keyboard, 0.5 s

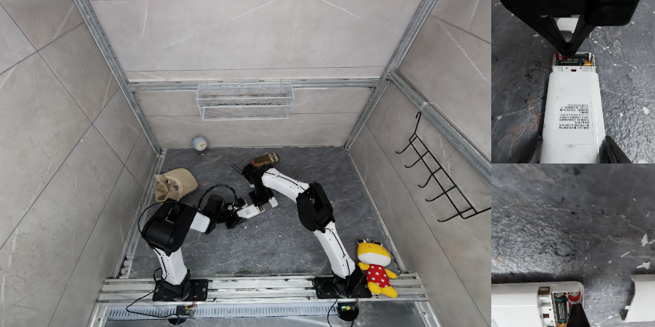R 68 878 460, 4 100 -2, 91 -3 41, 0. L -25 890 409, 74 58 34, 42 0 -91, 53. Camera 907, -1 78 63, 100 1 0

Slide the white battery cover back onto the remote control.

R> d13 r45 w8 e5 j1 z56 L> x13
